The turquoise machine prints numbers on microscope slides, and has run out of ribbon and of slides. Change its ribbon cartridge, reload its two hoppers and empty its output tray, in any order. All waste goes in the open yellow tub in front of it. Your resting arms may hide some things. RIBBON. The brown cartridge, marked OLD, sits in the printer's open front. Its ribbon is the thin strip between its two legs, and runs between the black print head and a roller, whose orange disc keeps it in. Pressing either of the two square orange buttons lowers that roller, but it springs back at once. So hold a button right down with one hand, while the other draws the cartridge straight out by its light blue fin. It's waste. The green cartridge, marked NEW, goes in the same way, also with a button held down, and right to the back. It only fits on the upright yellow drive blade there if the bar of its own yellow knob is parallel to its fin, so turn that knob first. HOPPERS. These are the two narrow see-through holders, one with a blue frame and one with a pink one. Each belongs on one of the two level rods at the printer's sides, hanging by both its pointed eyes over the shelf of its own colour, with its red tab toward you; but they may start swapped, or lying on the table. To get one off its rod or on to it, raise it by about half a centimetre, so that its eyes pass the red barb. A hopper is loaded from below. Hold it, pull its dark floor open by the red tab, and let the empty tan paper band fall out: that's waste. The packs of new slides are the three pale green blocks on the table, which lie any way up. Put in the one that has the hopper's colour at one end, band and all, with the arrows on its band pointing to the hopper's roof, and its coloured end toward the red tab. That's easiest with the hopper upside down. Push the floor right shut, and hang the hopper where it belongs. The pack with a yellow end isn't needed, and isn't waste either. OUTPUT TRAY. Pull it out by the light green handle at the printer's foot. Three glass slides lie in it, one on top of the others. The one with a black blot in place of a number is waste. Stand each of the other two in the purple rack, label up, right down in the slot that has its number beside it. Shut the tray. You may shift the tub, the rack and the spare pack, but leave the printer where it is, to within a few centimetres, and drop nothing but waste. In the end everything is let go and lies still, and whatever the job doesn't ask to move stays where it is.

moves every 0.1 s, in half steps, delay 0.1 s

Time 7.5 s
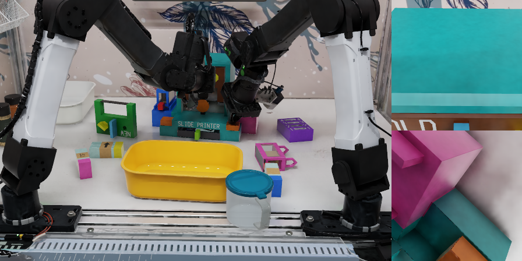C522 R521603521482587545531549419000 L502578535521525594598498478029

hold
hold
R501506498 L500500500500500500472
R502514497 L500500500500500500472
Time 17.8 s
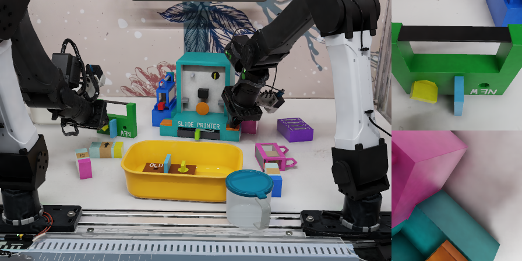C522 R521605520482588544531548418000 L441599513530553580594497466025

R501510503 L501504498
R501510503 L501504498
R501510503 L501504498
R501510503
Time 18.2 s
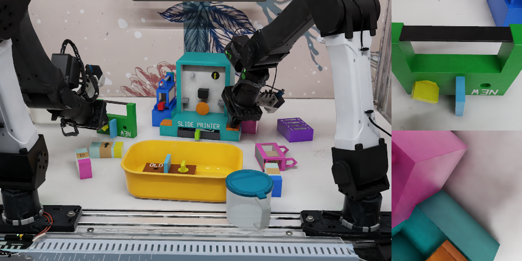C522 R521605520482588544531548418000 L441600513530552580594497466025

R501510503
R501510503 L511516521
R501510503 L519532545499502502500
R501510503 L518526544
R501510503 L514490539509500501500
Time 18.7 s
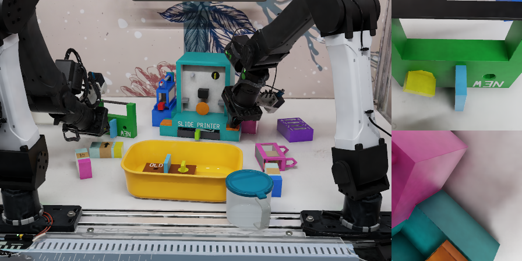C522 R521605520482588544531548418000 L441607514530557576594496466025

R499510502 L516458550520498498500
R499510502 L521458565523498497500
R501510503 L521476565518498497500
R501510503 L515496556510496499500
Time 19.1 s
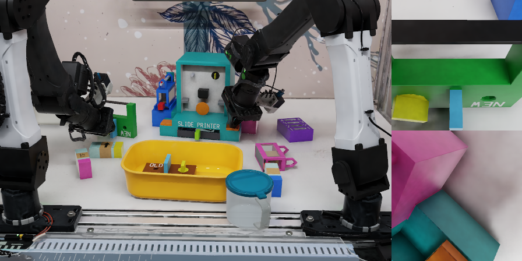C522 R521605520482588544531548418000 L444606519531554578593497464025

R501510503 L508502537506496499500
R501510503 L506500525503496499500
R501510503 L503492518
R501510503 L504490517
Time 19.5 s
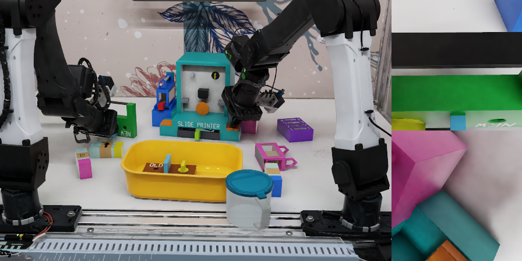C522 R521605520482588544531548418000 L445609523531555578593498464025

R499510502 L504490517
R499510502 L504488517
R501510503 L502486515
R501510503 L502486515
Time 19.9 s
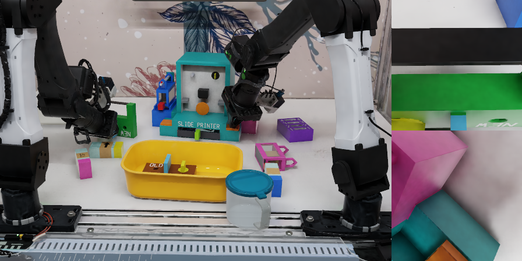C522 R521605520482588544531548418000 L445610523531555578593498464025

R501510503 L503486514
R501510503 L504488512
R501510503 L502492508
R501510503 L500498504
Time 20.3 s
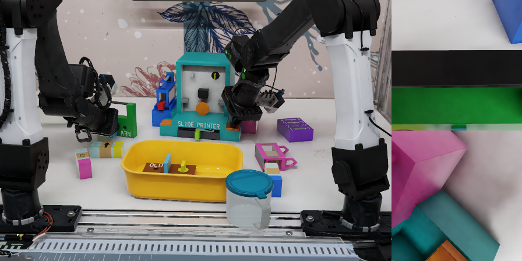C522 R521605520482588544531548418000 L445608525531553579594498465025

R499510502
R501510503
R501510503
R501510503
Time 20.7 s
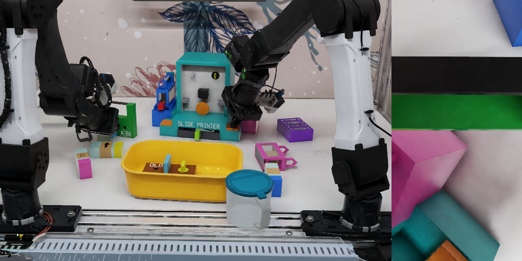C522 R521605520482588544531548418000 L445608525530553579594498466025

R501510503
R501510503 L500500500500500500475
R501512503 L500500500500500500475
R499510502 L500500500500500500491
R499510502 L501500498499502502494
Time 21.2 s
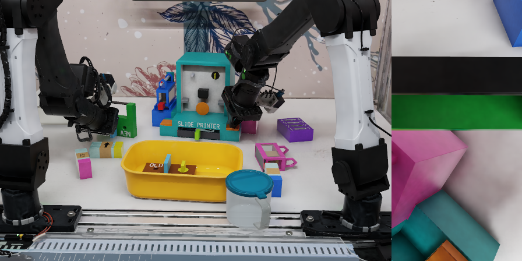C522 R521605520482588544531548418000 L445608525530553579594498466008

R501512503 L500500500499502502494
R501512503 L500500500499500502493
R501510503
R501512503
R501510503 L500480496494500499493
R501510503 L499462490488500497493
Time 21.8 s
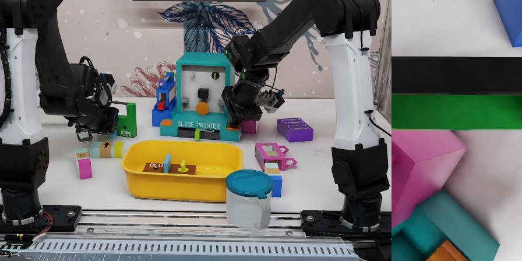C522 R521605520482588544531548418000 L445608525530553579594497466008

R499512502 L501446487486500492493
R499510502 L504432490489496487493
R501510503 L505454491476488474493
R501510503 L504482490461480464493
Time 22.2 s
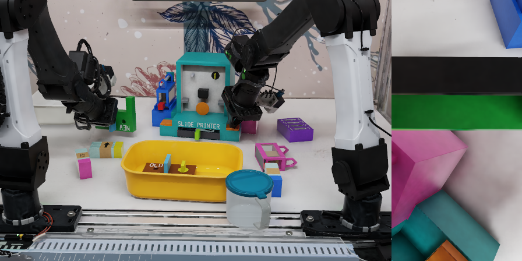C522 R521605520482588544531548418000 L445602524530559575594493467008

R501510503 L500488488447468453493
R499510502 L497482486439458446493
R501510503 L498468487435450441493
R501510503 L502462485433446440493
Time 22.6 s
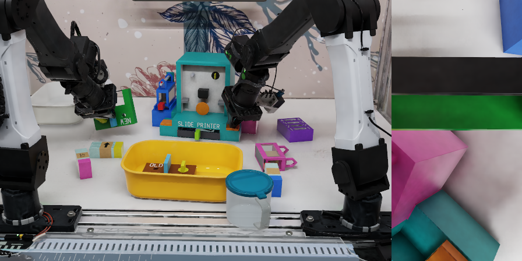C522 R521605520482588544531548418000 L445599524531569565594470486008

R501510503 L504468482428444442493
R501510503 L506478478422444443493
R501510503 L505492477417444444493
R501510503 L504498474415442448493
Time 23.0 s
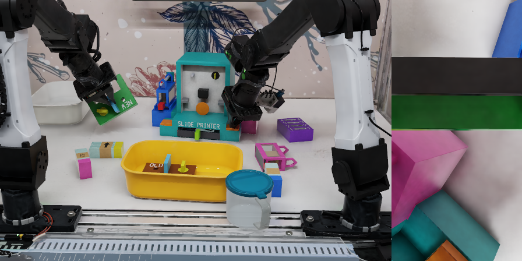C522 R521605520482588544531548418000 L446592525535578551582448523008

R501510503 L502504473414438452493
R501510503 L502508471414436457493
R501510503 L499512467415432462493
R499510502 L499514464412430467493
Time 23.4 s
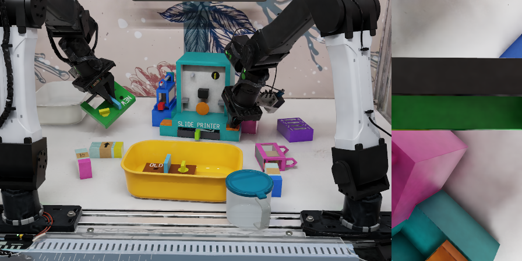C522 R521605520482588544531548418000 L445592526540586532559450564008

R499510502 L499514464415432471493
R501510503 L500512465416434472493
R501510503 L503508476426442471493
R501510503 L504504486436448470493
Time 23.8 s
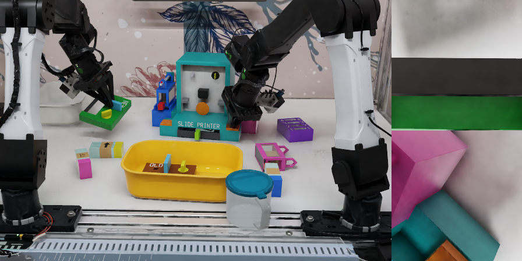C522 R521605520482588544531548418000 L445595526543589513529472591008

R501510503 L504512490449462476493
R501510503 L502522489457472478493
R501510503 L503532480467484485493
R501510503 L506538475475488487493
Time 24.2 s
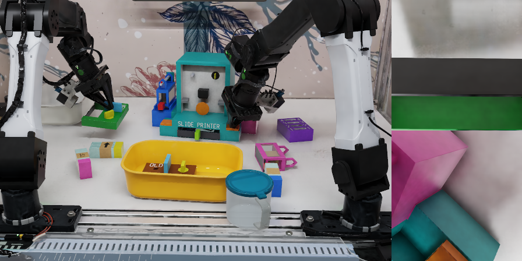C522 R521605520482588544531548418000 L444598529548587505512488599008

R501510503 L506530471481492489493
R499510502 L507526469483494490493
R499510502 L506516471483494490493
R501510503 L504510474485494491493
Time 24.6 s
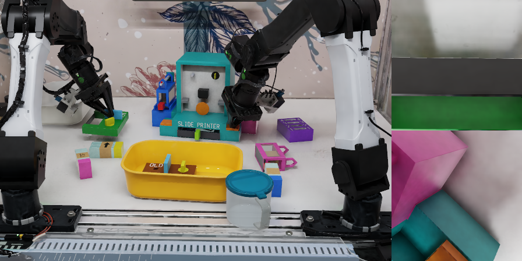C522 R521605520482588544531548418000 L444602529549587503510492599008

R501510503 L504508474485494491493
R501510503 L504508474485494491493
R501510503 L504508474485494491493
R501510503 L504506474484494492493
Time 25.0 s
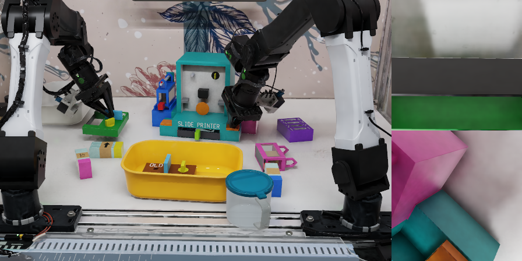C522 R521605520482588544531548418000 L444603529550587503509491599008

R501510503 L503506476485496493493
R501510503 L503502480489498495493
R501510503 L502502485490498496493
R501510503 L502502489494500499493
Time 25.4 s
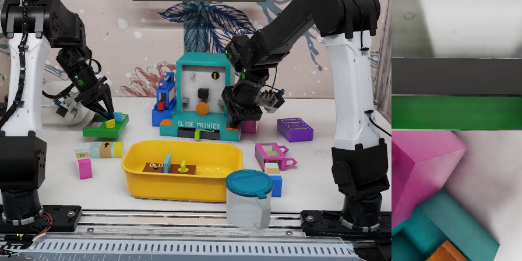C522 R521605520482588544531548418000 L444603526552585500507496600008

R499510502 L500502496
R499510502
R501510503
R501510503
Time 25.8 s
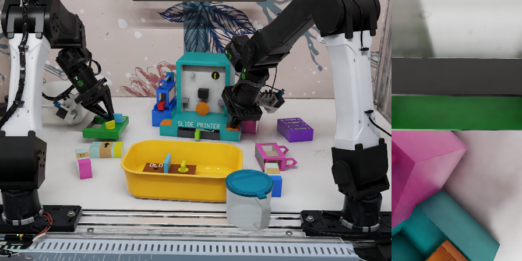C522 R521605520482588544531548418000 L445604525553585497507499600008

R501510503
R501510503
R501510503
R501510503
R501510503
R501510503
R499510502
R499510502
R501510503
R501510503
R501510503
R501510503
R501510503
R501510503
R501510503
R501510503 L500516500
R499510502 L500532500
R499510502 L500534500
R499510502 L499534497
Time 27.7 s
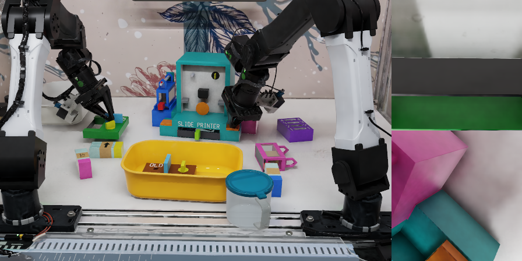C522 R521605520482588544531548418000 L445605526553585498507498600008

R501510503 L500528496
R501510503 L500524496
R501510503 L500520496
R501510503 L499518494
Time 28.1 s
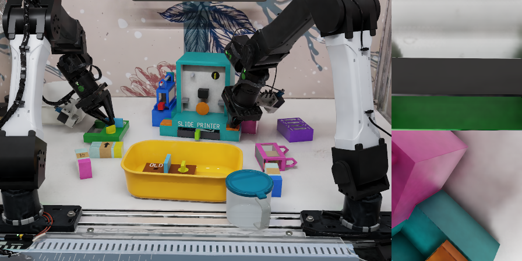C522 R521605520482588544531548418000 L445607526553585498507498600008

R501510503 L500516493
R501510503 L500514493
R501510503 L501512491
R501510503 L501512491
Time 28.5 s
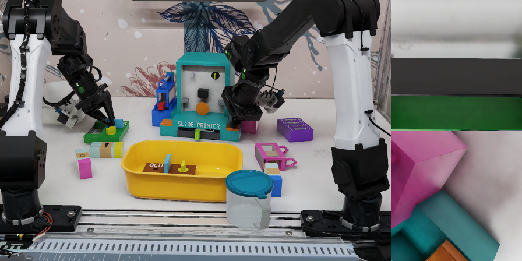C522 R521605520482588544531548418000 L445608526553585499507497600008

R501510503 L500510493
R501510503 L500506496
R501510503 L500506496
R501510503 L500506496500500500518
R501510503 L500506496500500500518
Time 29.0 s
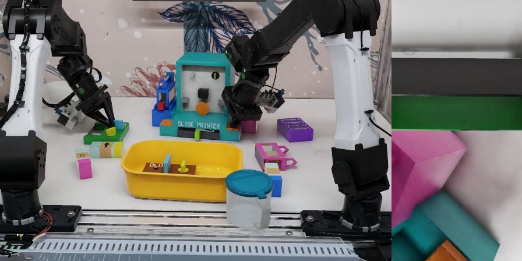C522 R521605520482588545531548418000 L445609526553585498507498600009

R500510504 L500504496500500500515
R499510502 L500494504
R499510502 L500494504
R501510503 L500494504
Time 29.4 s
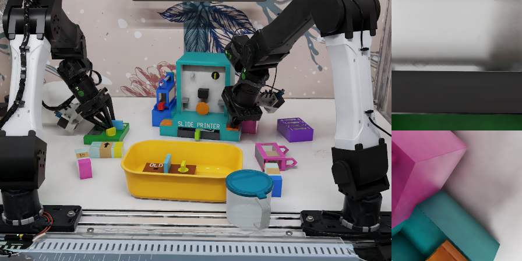C522 R521605520482588545531548418000 L445610525553585497507499600025

R501510503 L484472495501502503500
R501510503 L470448488497504505500
R501510503 L458438488499508509500
R501510503 L450430493504512512500
R501510503 L460434489517526518500
R501510503 L471436487529540522500
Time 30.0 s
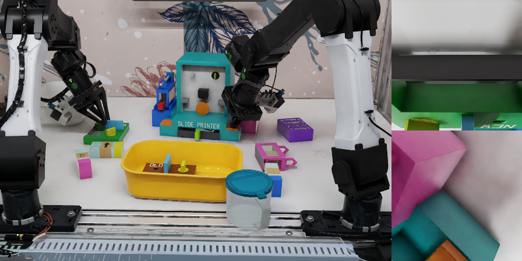C522 R521605520482588545531548418000 L440605525551586496510498599025

R501510503 L485444486536560525500
R500510504 L492454486540574527500
R498510503 L502470485539586528500
R499510502 L506478487537594527500
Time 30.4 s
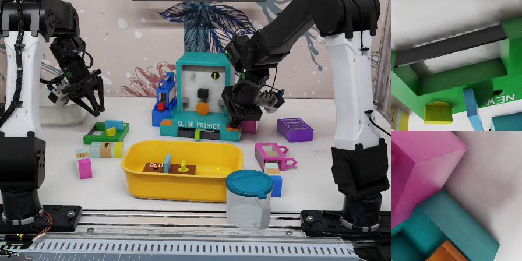C522 R521605520482588545531548418000 L437599524541591499536485592025

R501510503 L503482488536598525500
R501510503 L500484488534600525500
R501510503 L499484486530602523500
R501510503 L500484484528602524500
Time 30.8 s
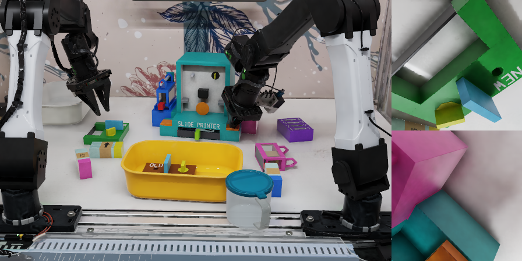C522 R521605520482588545531548418000 L440598522531595498574477563025

R501510503 L500484481525604525500
R501510503 L498482480523604524500
R501510503 L500478481520606524500
R501510503 L499476483520606524500
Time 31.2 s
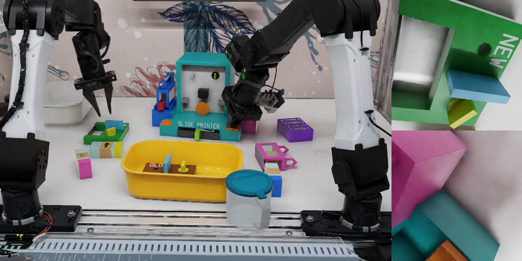C522 R521605520482588545531548418000 L441598520522598497595479523025

R499510502 L500472484518604525500
R499510502 L502470485516600524500
R501510503 L505468489514590520500
R501510503 L507470493514582516500
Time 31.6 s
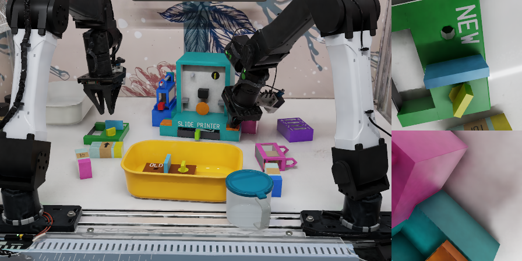C522 R521605520482588545531548418000 L443597518509599496594490468025

R501510503 L504474493510562511500
R501510503 L502478497507546507500
R501510503 L499482497506528506500
R501510503 L498484499505518503500
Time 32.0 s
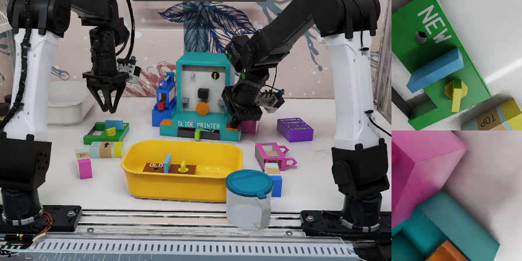C522 R521605520482588545531548418000 L444595517505600498581495442025

R498510503 L498484499505510503500
R501510503 L498484499503506502500
R501510503 L498482499503504502500
R501510503 L501482498503504502500
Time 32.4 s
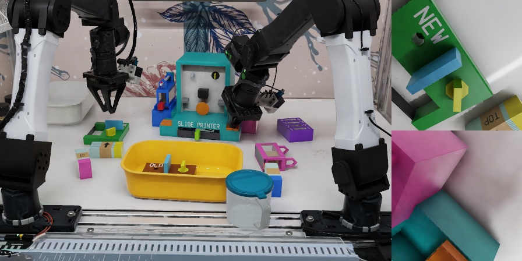C522 R521605520482588545531548418000 L444595517504600497579495439025

R499510502 L500482500503504502500
R501510503 L502484501
R501510503 L501490503
R501510503 L501494506
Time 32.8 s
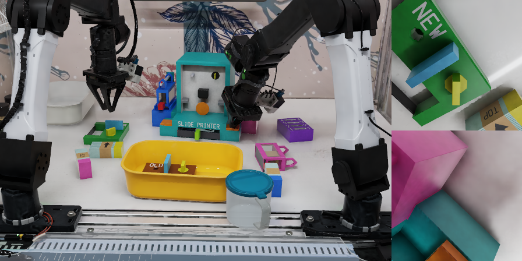C522 R521605520482588545531548418000 L444594516503600498578496437025

R501510503 L501496506
R501510503 L501496506
R501510503
R501510503
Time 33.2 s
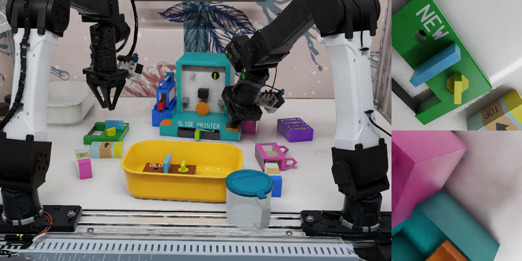C522 R521605520482588545531548418000 L444593517503600499578497437025

R501510503
R501510503
R499510502 L502526504503500499500
R499510502 L504552509
R501510503 L505562508
R501510503 L505562510503500499500
R501510503 L503556507
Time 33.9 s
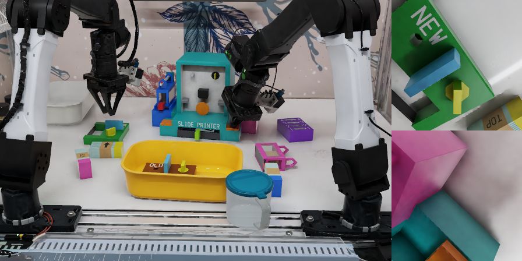C522 R521605520482588545531548418000 L444597517503600500577497437025

R501510503 L498556496497500501500
R501510503 L497546493
R501510503 L498534496
R501510503 L500546500
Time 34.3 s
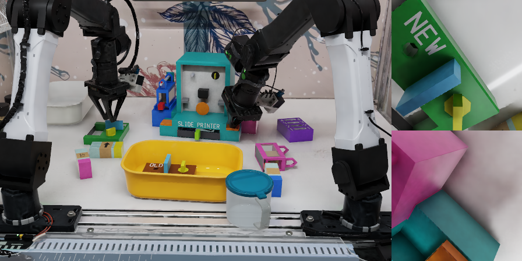C522 R521605520482588545531548418000 L444601517503600501577498437025

R501510503 L498564499
R501510503 L499564494494500501500
R499510502 L497556493493500503500
R499510502 L499542494494500501500
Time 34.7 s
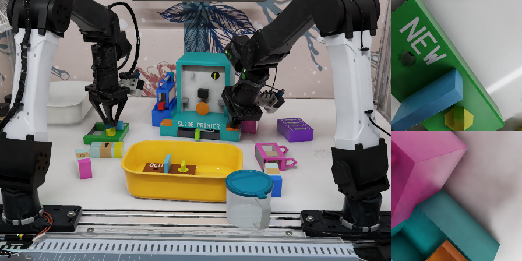C522 R521605520482588545531548418000 L444605517503600501577498437025

R501510503 L498534496
R501510503 L498534492494500501500
R501510503 L498534492492500502500
R501510503 L497534489492500502500
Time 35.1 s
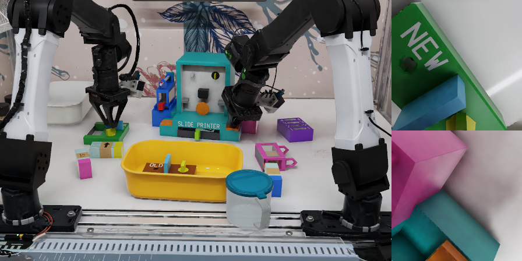C522 R521605520482588545531548418000 L445606518503600502577499437025

R501510503 L498528492492500502500
R501510503 L499518494
R501510503 L499506497
R501510503
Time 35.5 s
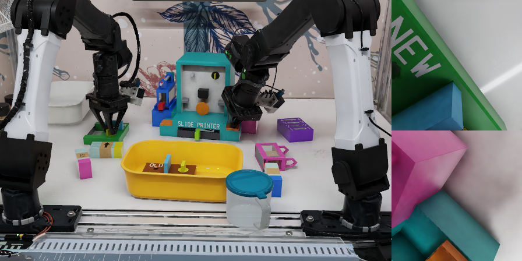C522 R521605520482588545531548418000 L444610517502600498577497437025

R499510502
R501510503
R501510503 L500498500500500500481
R501510503 L500498500500500500481
R499510502 L500498500500500500492
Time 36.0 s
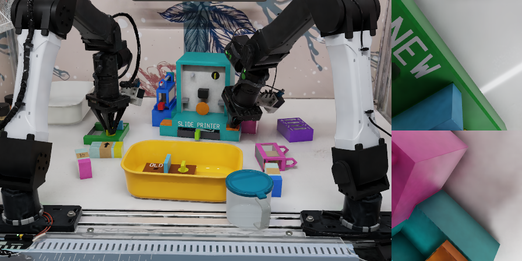C522 R521605520482588545531548418000 L444610517502600498577497437010

R499510502
R501510503
R501510503
R501510503
R501510503
R501510503 L500510500
R501510503 L502522501
R501510503 L500522500500528500500
R501510503 L500522500500558500500
R501510503 L500520500500582500500
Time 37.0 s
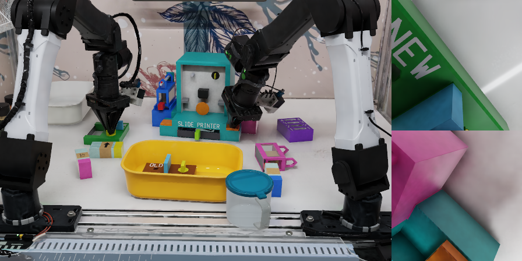C522 R521605520482588545531548418000 L444610517502600499574497433007

R499510502 L501522498500594500500
R499510502 L499520497500600500500
R501510503 L499522497500604500500
R501510503 L499522497499604502500
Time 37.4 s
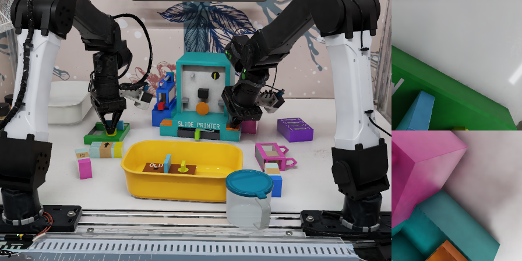C522 R521605520482588545531548418000 L444610517501600498539498408007

R501510503 L499522497499606502500
R501510503 L499522497497578501500
R501510503 L500522496497550501500
R501510503 L500512496497526501500
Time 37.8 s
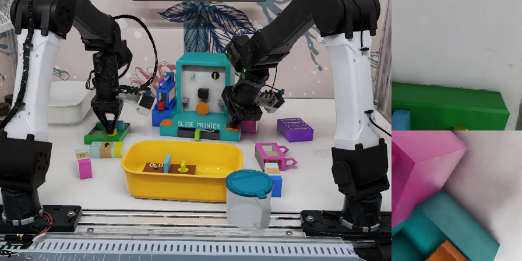C522 R521605520482588545531548418000 L444610517500600498497498400007

R501510503 L499504494497514501500
R501510503 L499504494498508499500
R501510503 L500504496
R501510503 L499504497
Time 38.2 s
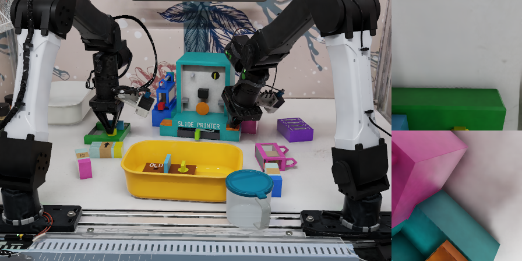C522 R521605520482588545531548418000 L444610517500600498489498401007

R501510503 L499504497
R499510502 L499504497
R499510502 L500504496
R501510503 L500504496
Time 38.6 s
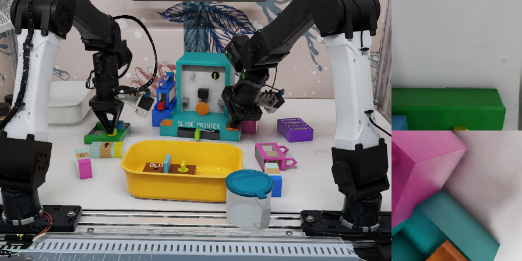C522 R521605520482588545531548418000 L444610517500600498488498401007

R501510503 L500504496
R501510503 L499504494497500501521
R501510503 L499504494497500501521
R501510503 L499502497498498499513
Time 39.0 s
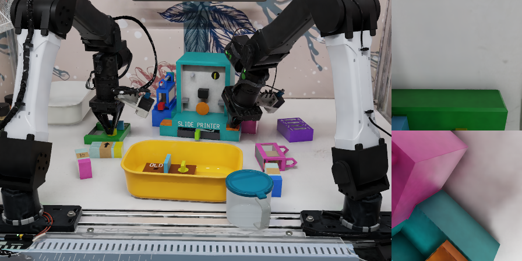C522 R521605520482588545531548418000 L444610517500600499488499401020

R501510503
R501510503
R501510503
R499510502 L500480493496498502500
R499510502 L498460485491498506500
R501510503 L493440489493496507500
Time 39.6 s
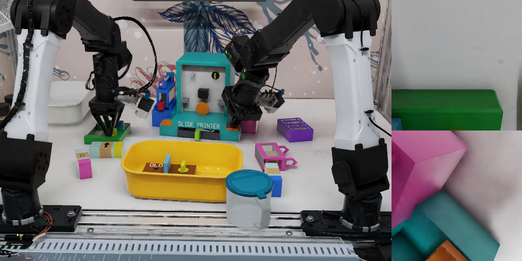C522 R521605520482588545531548418000 L444610516500600497488497401027

R500510504 L492426498498494508500
R501510503 L494436506499494513500
R501510503 L495444511497492520500
R501510503 L505452526503492523500
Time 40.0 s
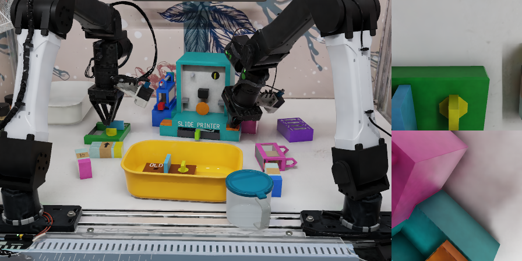C522 R521605520482588545531548418000 L443601517497600495489495401027

R501510503 L511464535501492524500
R501510503 L512474533503494518500
R501510503 L511476532505496510500
R498510503 L501482517505496508500
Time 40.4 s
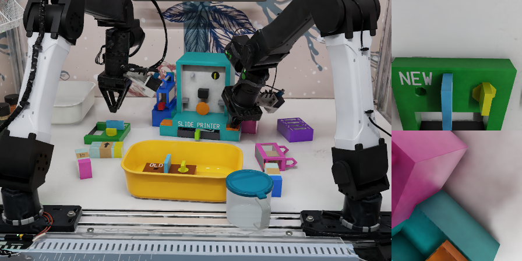C522 R521605520482588545531548418000 L447596524490599498490497401027

R499510502 L498486508503496507500
R501510503 L498492503501496506500
R501510503 L498494503
R501510503 L500494504
